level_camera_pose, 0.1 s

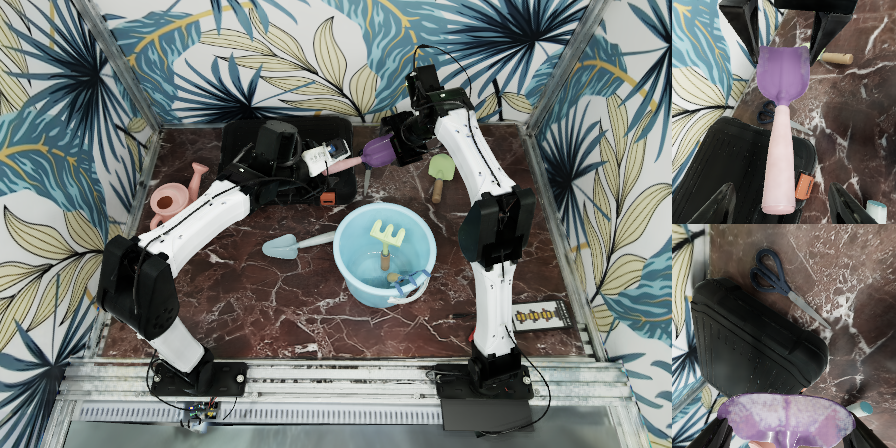R 112 745 633, -39 86 32, 37 46 -81, 70. L -32 705 549, 60 57 56, 38 41 -83, 62. Camera 940, -2 87 50, 100 2 0
R528686408461586532537546419070 L492676387560557556538541417062

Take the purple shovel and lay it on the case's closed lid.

R528685408461586532537547420052 L492677387560558556538540417062
